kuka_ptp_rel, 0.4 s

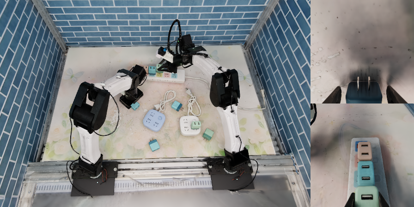R joints 18 142 123 -39 -47 -51, 512 -9 91, 11 81 -58, 99 -13 1, 26. L joints -27 114 78 -52 -5 -76, 334 147 21, 6 6 -100, 74 -67 1, 59. Camera -131 50 901, 46 -3 -89, -3 -100 1

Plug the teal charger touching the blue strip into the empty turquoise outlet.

R: PTP_REL {A1 -0.08, A2 2.00, A3 0.89, A4 -0.65, A5 -0.38, A6 -0.66}
R: GRIP(0.0)
L: PTP_REL {A1 -0.03, A2 -0.05, A3 -0.10, A4 0.17, A5 -0.13, A6 0.24}
L: GRIP(59.7)
